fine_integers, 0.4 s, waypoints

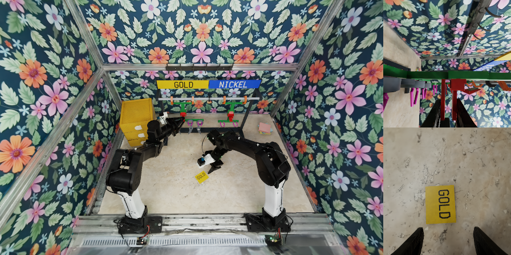R 265 -24 59, -28 46 -84, 86 51 -1, 62. L 467 108 242, 64 -76 4, -5 0 100, 16. Camera -117 68 886, 63 -1 -77, -1 -100 0
26515,-2373,5927,-13005,-22774,-3644,6186,46666,10753,24183,14795,5083,5840,1590

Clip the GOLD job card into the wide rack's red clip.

25515,-2362,6727,-11619,-22420,-3697,6300,46664,10783,24188,14897,5177,5738,257
